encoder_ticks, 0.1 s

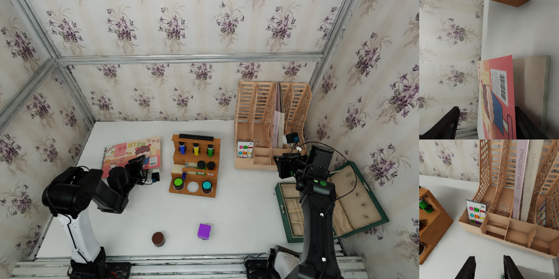R joints -22 61 52 -29 -30 -20, 321 -338 238, 83 22 -52, 25 -97 -1, 29. L joints -8 115 29 70 10 84, 430 213 58, 92 -30 -25, -28 -6 -96, 61. Camera -127 -76 873, 65 -1 -76, -2 -100 0
1800,2738,2640,1720,1712,1821,29,1955,3353,2380,2846,2162,3005,61

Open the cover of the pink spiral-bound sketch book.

1800,2738,2640,1720,1712,1821,30,1969,3285,2376,2789,2124,2840,60
